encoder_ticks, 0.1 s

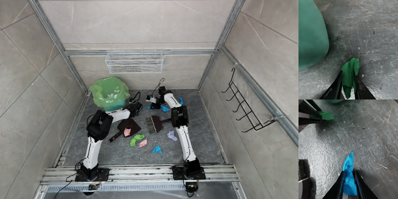R joints 13 155 137 -57 -37 -62, 530 -84 14, 7 63 -78, 98 -17 -5, 22. L joints -33 127 86 -21 -27 -34, 469 90 20, 60 15 -79, 16 -98 -7, 25. Camera -121 -51 902, 64 -1 -77, -1 -100 0
2195,3812,3604,1401,1632,1345,22,1670,3494,3025,1810,1737,1656,25

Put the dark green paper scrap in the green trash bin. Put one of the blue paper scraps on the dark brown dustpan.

2167,3737,3577,1372,1603,1320,20,1644,3422,3014,1796,1716,1624,23
